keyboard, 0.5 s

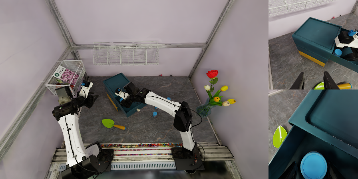R -79 715 450, -57 78 26, 42 1 91, 48. L -245 560 402, 40 51 76, 89 -1 -46, 34. Camera 891, 1 78 62, 100 -1 0

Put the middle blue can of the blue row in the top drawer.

R> d19 r26 s9 x1
